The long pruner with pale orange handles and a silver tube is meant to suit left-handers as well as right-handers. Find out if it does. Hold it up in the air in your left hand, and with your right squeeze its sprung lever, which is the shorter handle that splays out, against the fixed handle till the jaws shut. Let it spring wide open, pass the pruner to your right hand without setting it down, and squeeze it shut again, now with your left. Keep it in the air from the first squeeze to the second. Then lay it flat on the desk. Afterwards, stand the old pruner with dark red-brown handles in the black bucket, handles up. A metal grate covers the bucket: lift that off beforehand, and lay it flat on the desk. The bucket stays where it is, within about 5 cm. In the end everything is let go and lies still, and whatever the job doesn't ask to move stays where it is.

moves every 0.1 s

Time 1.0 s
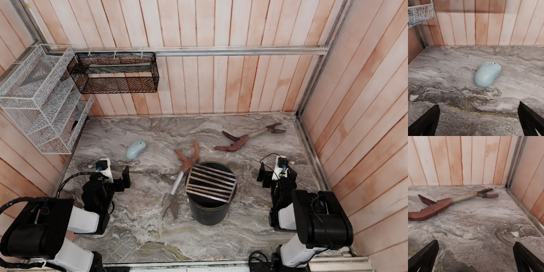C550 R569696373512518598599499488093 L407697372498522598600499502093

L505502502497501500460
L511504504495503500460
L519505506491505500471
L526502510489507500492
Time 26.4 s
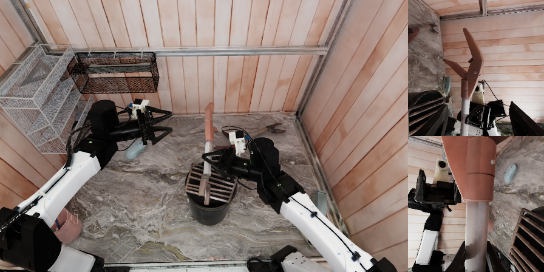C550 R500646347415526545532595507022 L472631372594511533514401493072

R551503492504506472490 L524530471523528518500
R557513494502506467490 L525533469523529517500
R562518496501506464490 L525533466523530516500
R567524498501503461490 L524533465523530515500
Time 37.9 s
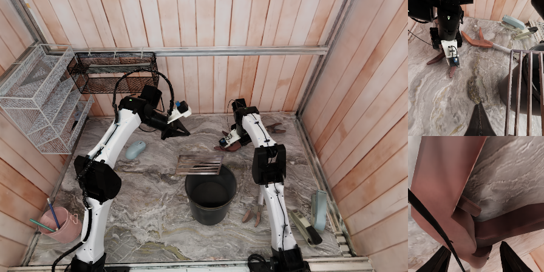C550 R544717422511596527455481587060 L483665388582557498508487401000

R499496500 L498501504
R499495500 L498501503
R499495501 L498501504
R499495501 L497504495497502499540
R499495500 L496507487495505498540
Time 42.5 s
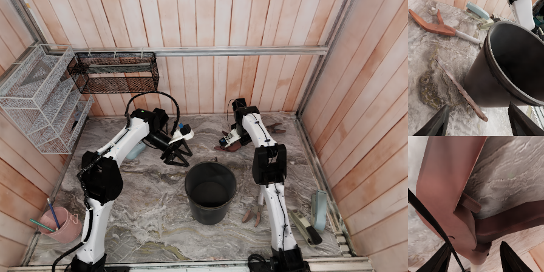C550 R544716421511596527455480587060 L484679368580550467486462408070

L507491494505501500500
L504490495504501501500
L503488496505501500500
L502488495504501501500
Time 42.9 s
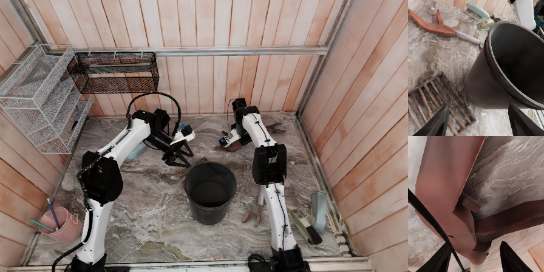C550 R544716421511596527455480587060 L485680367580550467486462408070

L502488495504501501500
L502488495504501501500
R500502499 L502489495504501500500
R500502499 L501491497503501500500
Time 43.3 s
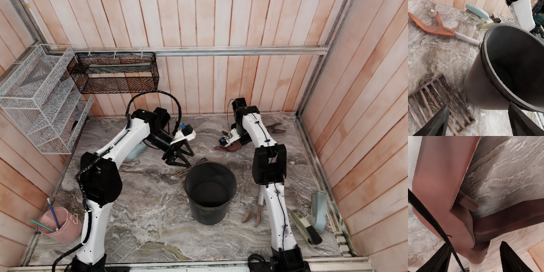C550 R544716422510595528455479587060 L486677366580551468486465407070

L500496499
L499502500
L499504501
L500503500
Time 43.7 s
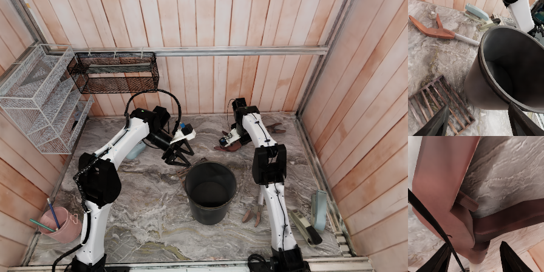C550 R544716422510595528455479587060 L486676366580552469486466407070

L500503500
L500503500
L500503500
L500503501
L500503501
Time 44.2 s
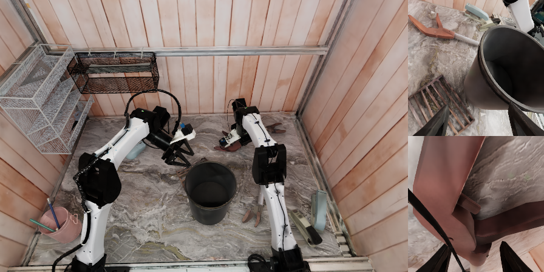C550 R544717422511596527455480587060 L486676366579552469486466407070

L500503501
L500502501
L500502501
L500502501
L500502501
L500502501
L501502501
L501502500
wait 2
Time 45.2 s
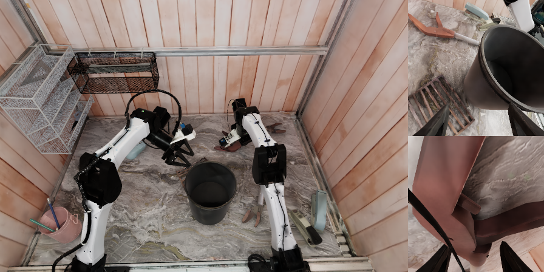C550 R544717422511596527455480587060 L486677366579552468486465407070

hold
R501501500 L495501506500500500475
R502503499499500499500 L490502513500500500475
R503504499 L487505517501500501486
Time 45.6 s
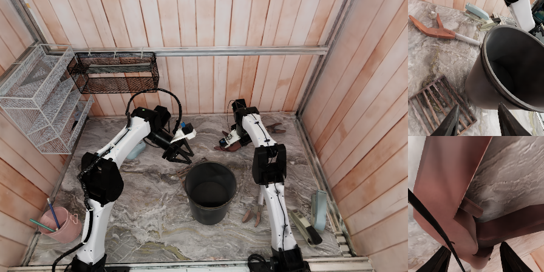C550 R544718421511596527455481587060 L486677368579552468485467407046

R503503499499500499500 L482507519500499503500
R503503499 L483513515500496508500
R503503500 L487517511501494513500
R503503500 L491525509502489520500
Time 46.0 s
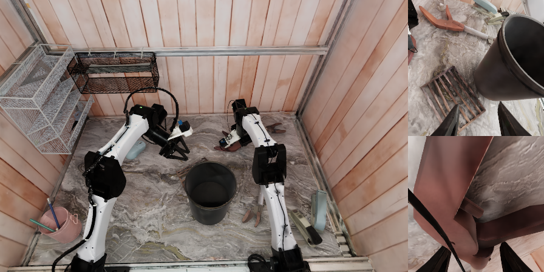C550 R544718421511596527455481587060 L481682374577557471491466407046

R503503500 L493530512504485525500
R502503500 L494529515509481529500
R502503500 L496524519514478531500
R502503500 L495523521517475531500
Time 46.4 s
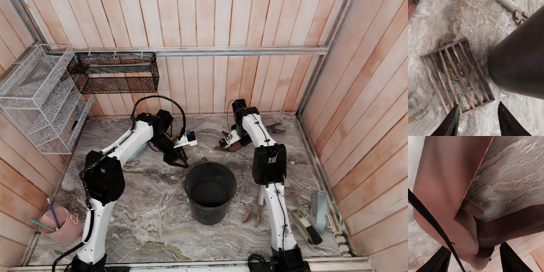C550 R544718421511596527455481587060 L480696374560578481513467406046

R502502500 L493524525519473530500
L491522526519473526500
L490518527518475522500
L491508525517479516500
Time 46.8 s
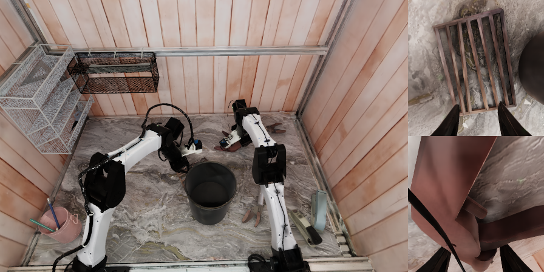C550 R545718421511596526455482588060 L478708376537593499538484409046

L492499522516482512500
L495491518513487507500
L497485514511491503500
L498482511509494500500
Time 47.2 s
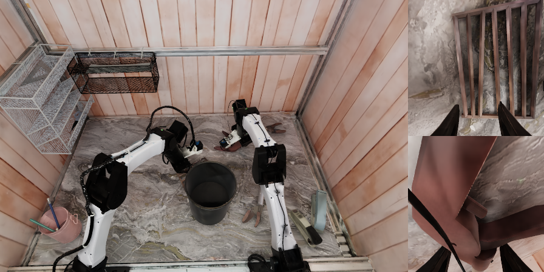C550 R545718421512596526455482588060 L477712379528596509547494412046

L499482508508496499500
L499482506507497499500
L500482506506497499500
L501483506505498499500
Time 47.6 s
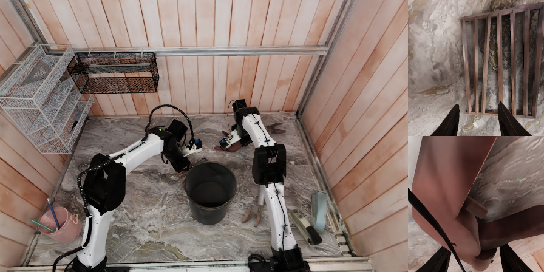C550 R545718421512596526455482588060 L476709381528595513549498413046

L501489504504498499500
L501496502
hold
L500503499
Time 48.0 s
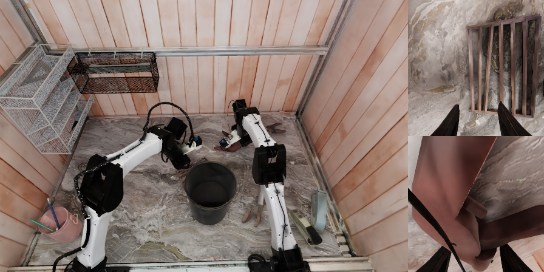C550 R545718421512596526455482588060 L477706382528594517551500414046

L500503498
L499503498
L500502499
hold
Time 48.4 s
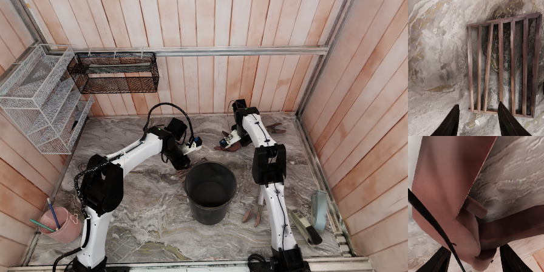C550 R545718421512596526455482588060 L477707381528595516551500414046

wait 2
L503510502
L507518504
L508525505
L507533505
L504539503497501501500
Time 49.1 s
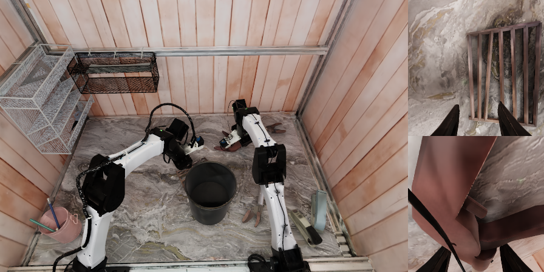C550 R545718421512596526455482588060 L479708383530594519550501414046

L501540501496500502500
L500535500497500502500
L500531501
L500525501
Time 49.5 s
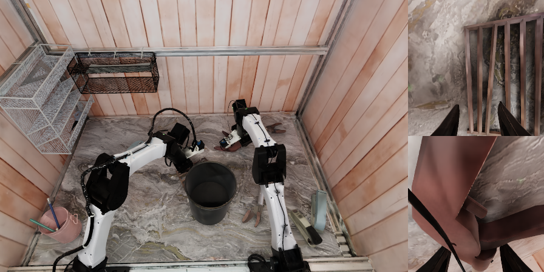C550 R545718421512596526455482588060 L479715383529594517550501413046

L500522501
L499520499
L498519498497500502500
L498520498497500502500
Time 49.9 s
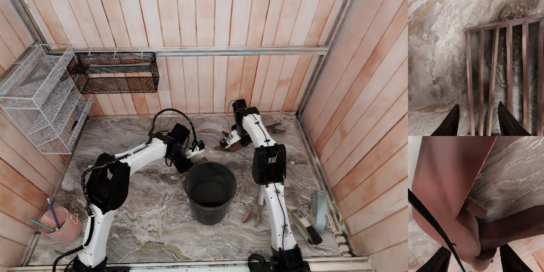C550 R545718421512596526455482588060 L479715384530594518550501413046

L498519498497500502500
L498517498497500502500
L498511498
L499504499
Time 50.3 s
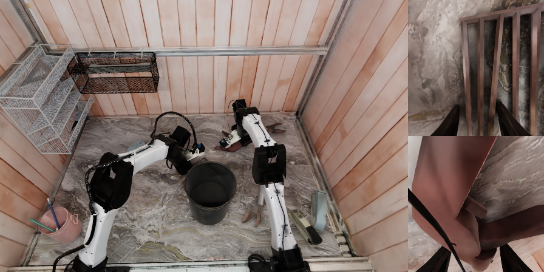C550 R545718421512596526455482588060 L479720383528595516550500413046

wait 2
L499503500
L499504500
L500505499
L499506499
L499506499
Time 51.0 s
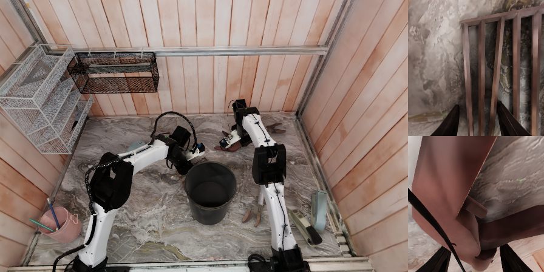C550 R545718421512596526455482588060 L479720384529594517550500413046

L499506498
L499506498499500500460
L499506498499500500460
L497506497499500501466
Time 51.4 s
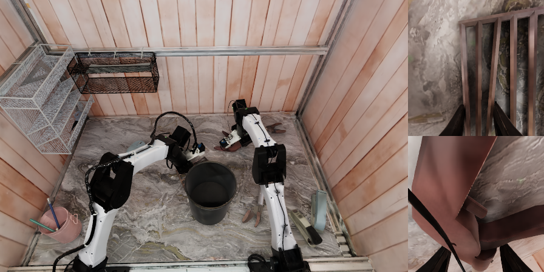C550 R545718421512596526455482588060 L480720384529594517550500413034

L498506497499500501466
L497506497499500501466
L497506497
L498506497
L497506497
L497506498
L498506497
L498506497
L497506498
L497506498
L498497498
L498489498
L496479499
L495470499
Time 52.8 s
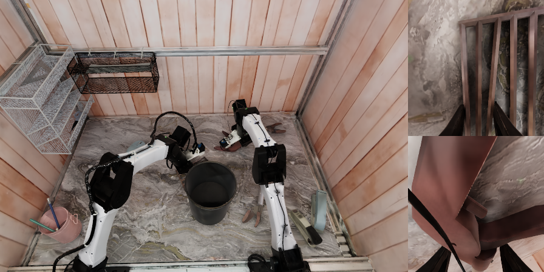C550 R545718421512596526455482588060 L479720383528595516550500413034

L489465501
L485463503
L476465506
L467465508502500497490
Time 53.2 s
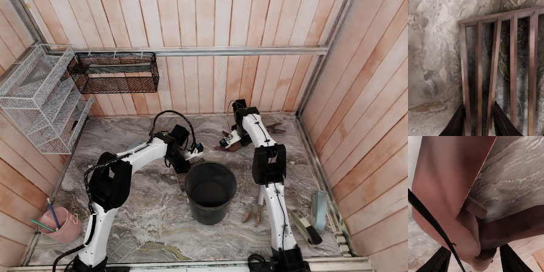C550 R545718421512596526455482588060 L475719383526596513549499413035

L458465508503499497490
L455465507503499496490
L464469506504500496490
L473473506505502495490
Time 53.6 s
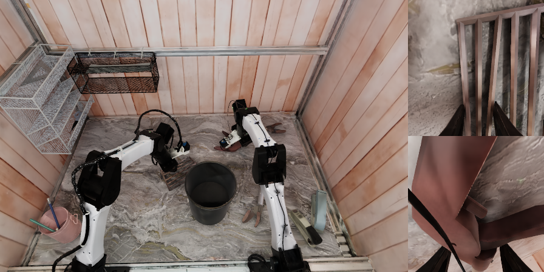C550 R545718421512596526455482588060 L461719384524596511551497414035

L486481505506502495490
L494487504505502495490
L497490504505501496490
L496495504503500497490
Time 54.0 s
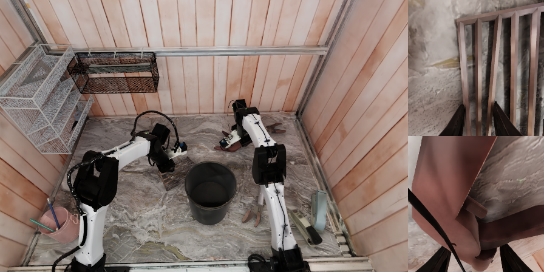C550 R545718421512596526455482588060 L460720384526596513550499413035

L496499503503500497490
L496503503502500497490
L496503503502500497490
L496502503
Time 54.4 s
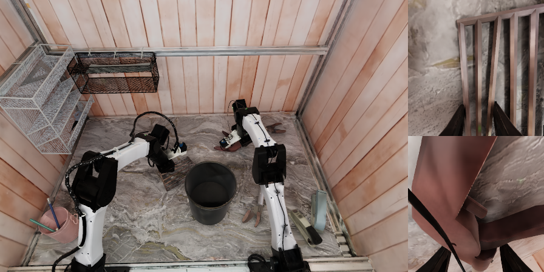C550 R545718421512596526455482588060 L460720384527595515550500413035

L496502503
L496502503
L496502503
L496502503
L496502503
L496502503
R500502500 L497501502500500498514
R500503500 L498499501500500498512
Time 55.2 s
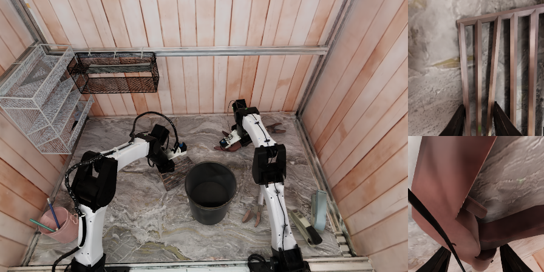C550 R545718421511596526455482588060 L460720384527595515550500413040

R500503500 L498490500500500498511
R500503500 L498480500
R500503499499500500460 L495468499
R500503498499500500460 L493455499
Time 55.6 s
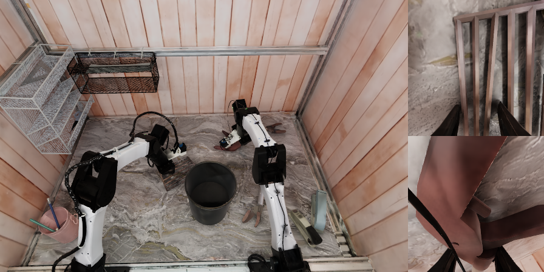C550 R545718421512596526455481588045 L459719383527596513550498413045

R500503499499500500460 L484443499
R500503499499500500460 L476434498504501497500
R500503499499500500460 L470430496505501497500
R500503499 L469430494505502497500
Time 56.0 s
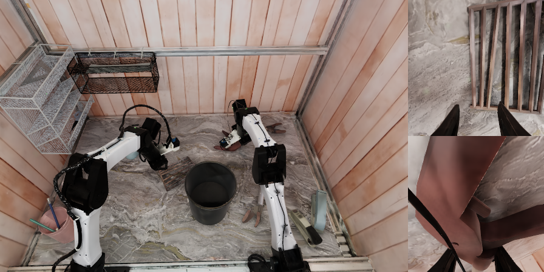C550 R545718422512596526455481588045 L453710382525596512551497414045

R500502500 L476440494504502497500
R500502500 L483450493503503497500
R500502499 L491463494503503497500
R500502499 L497470495503503496500
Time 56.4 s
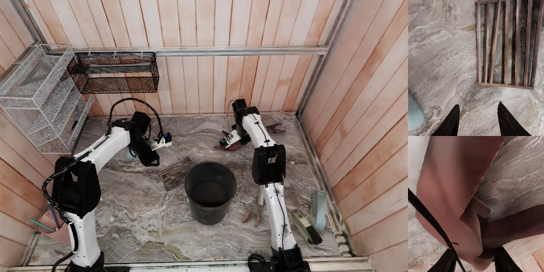C550 R545718422512596526455482588045 L446701381525596512552498414045

R500502499 L500472498504502496500
R500503499 L501472500505502496500
R500503499 L501472501505501496500
R500503499 L501472501505501496500
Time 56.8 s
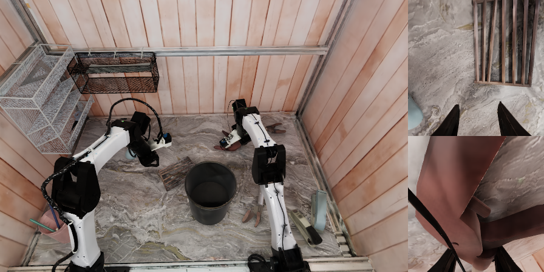C550 R545718422512596526455482588045 L446700380525596511551497414045

R500502499 L501474502505501496500
R500502499 L501481503504501497500
R500503499 L500492501
R500502499 L500502499
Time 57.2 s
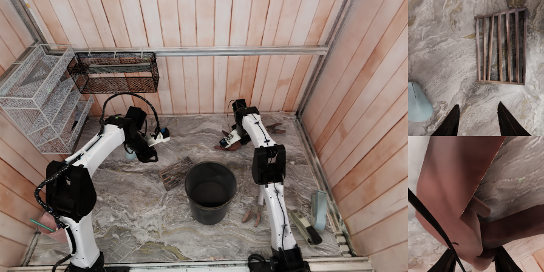C550 R545718422512596526455482588045 L446692381529594516550500413045

R500502499 L500505499
R500502499 L500505499
R500502499 L500505500
R500502499 L500505500
R500502499 L500505500
R500502499 L500505500
R500502499 L500505500
R500502499 L500504500
R500503499 L499504500
R500502499 L500504500
R500503499 L500504500
R500502499 L500504500
R500502499 L500504500
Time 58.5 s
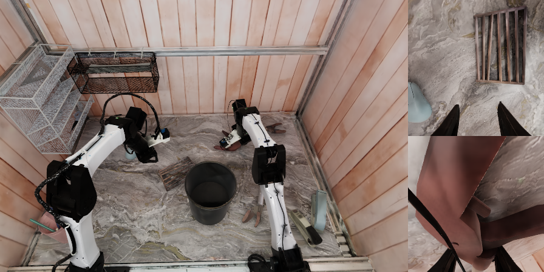C550 R545718422512596526455482588045 L446693381529594515550499413045

R500503499 L500502500
R500502499
R500502499
R500502499
R500495497
R500487495
R500477492
R500465489
R499454487501501502490
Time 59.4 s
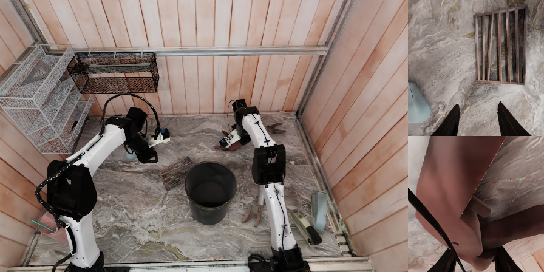C550 R545718421512596525455483588045 L446693381529595515550499413045

R499444484501501503490
R495431483503502508490
R491418481506503512490
R484402478509504519490
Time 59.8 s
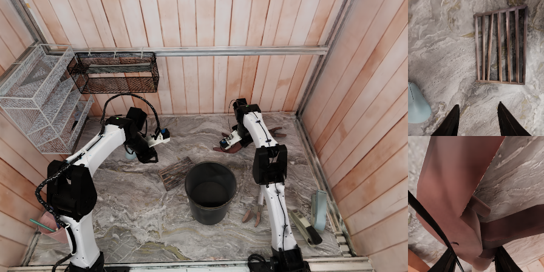C550 R543713414506598517457487589045 L446693381529595515550499413045

R481392474511506523490
R479390470511507526490
R477395465509507527490
R475401461507507528490
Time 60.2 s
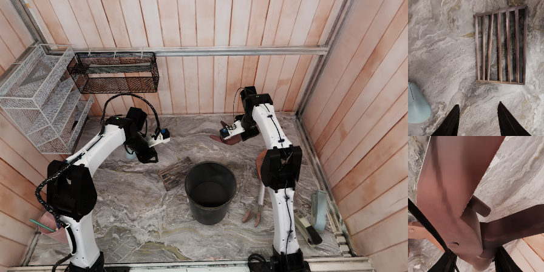C550 R538690406487597522467474591045 L446693381529595515550499413045

R474406457505507528490
R473407455505508528490
R473405454505508528490
R473402455506508528490
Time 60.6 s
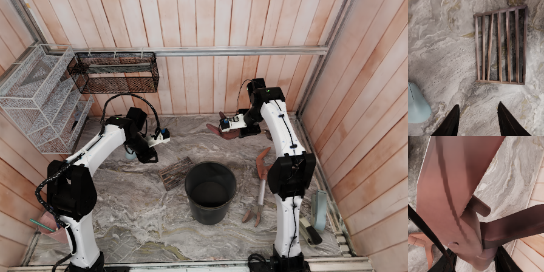C550 R533674397470592523479470593045 L446694381529595515550499413045

R473401456507507529490
R473400456507507529490
R473396456509507530490
R473393455510506531490
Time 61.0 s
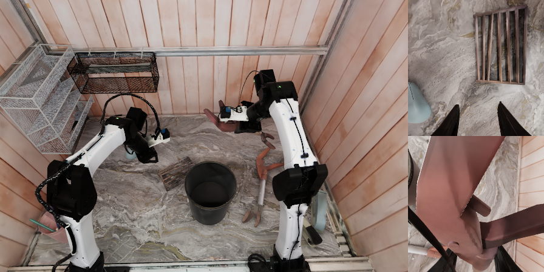C550 R527655388453584527495467594045 L446694381529595515550499413045

R474393452510505531490
R474394449510503532490
R474396447509501533490
R473399442507499535490
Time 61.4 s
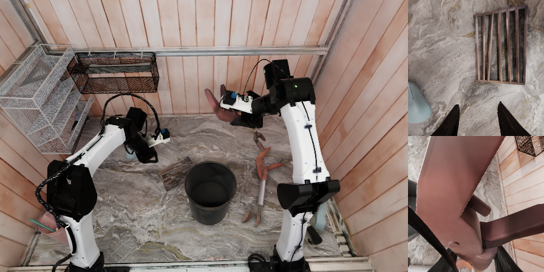C550 R521632378435568534513466593045 L446694381529595515550499413045

R472399439506497536490
R471407435502494537490
R470413433500492537490
R470429435495490535490
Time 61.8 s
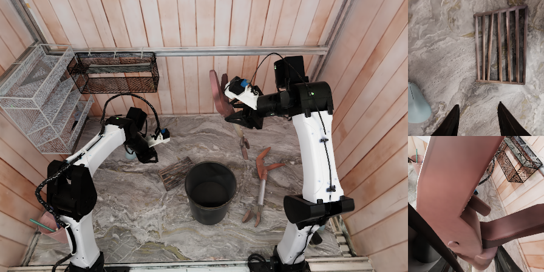C550 R514615365419550532523478595045 L446694381529595515550499413045

R472441439492489532490
R477451447492489527490
R481457453494489524490
R486461459497490520490
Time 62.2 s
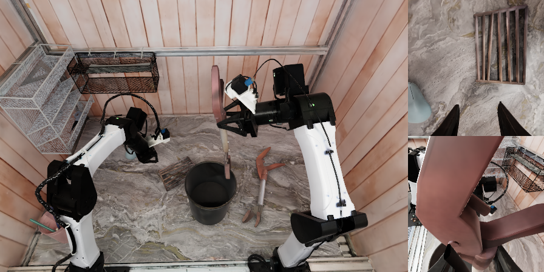C550 R508612355410537521523501597045 L446694381529595515550499413045

R489463462500491517490
R492461466505492513490
R494461469509493511490
R496462471511493509490
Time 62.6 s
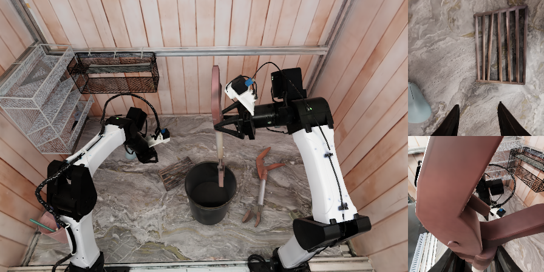C550 R507611353407533517521510597045 L446694381529595515550499413045

R497464472512494509490
R497464472512494508490
R497465472512494508490
R498467474511494507490
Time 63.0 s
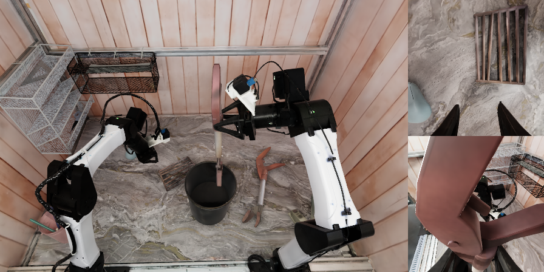C550 R506607350406529516519506598045 L446694381529595515550499413045

R499475481508495506490
R499486491505497503490
R499497500
R500503505
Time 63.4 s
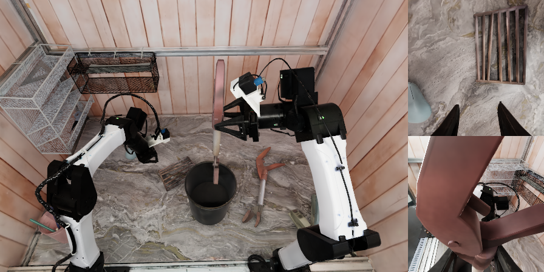C550 R506601345404523514515500599045 L446694381529595515550499413045

R500505506
R500505506
R500506506
R500506505
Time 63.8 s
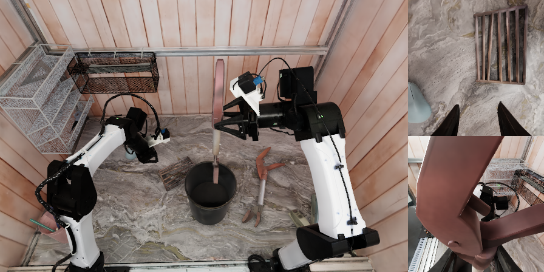C550 R506601346404523514515501599045 L446694381529595515550499413045

R501504503
R501502501
R501502501
R501502501
